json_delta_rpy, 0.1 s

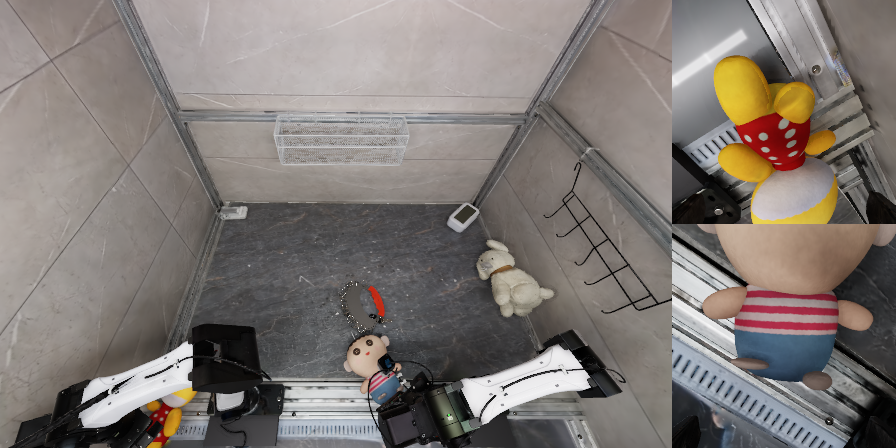R -10 -93 117, 26 14 -95, 55 -83 2, 93. L -60 511 140, -1 14 -99, 51 85 12, 92. Camera -96 75 905, 63 -1 -78, 0 -100 1

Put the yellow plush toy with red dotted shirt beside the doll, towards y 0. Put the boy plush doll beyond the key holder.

{"right": {"position": {"x": 1.1, "y": -0.3, "z": 0.2}, "grip": 1.00}, "left": {"position": {"x": 2.2, "y": 0.2, "z": 0.1}, "rotation": {"roll": 0.1, "pitch": -0.1, "yaw": -0.6}, "grip": 1.00}}
